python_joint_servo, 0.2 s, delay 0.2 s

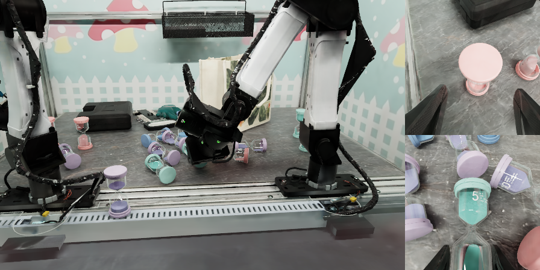R joints 83 93 33 -4 44 54, 149 -29 25, 72 23 -65, 32 -95 2, 41. L joints 54 86 36 -17 63 64, 276 435 91, 83 -37 -43, -40 -92 1, 63. Camera -560 28 346, 94 -9 -34, -9 -100 0
right.servo_j([1.451, 1.618, 0.571, -0.067, 0.766, 0.942])
right.gripper.move(0.041)
left.servo_j([0.944, 1.498, 0.627, -0.302, 1.098, 1.118])
left.gripper.move(0.063)

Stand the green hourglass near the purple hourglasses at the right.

right.servo_j([1.452, 1.586, 0.587, -0.115, 0.767, 0.941])
right.gripper.move(0.000)
left.servo_j([0.944, 1.498, 0.627, -0.302, 1.094, 1.117])
left.gripper.move(0.064)
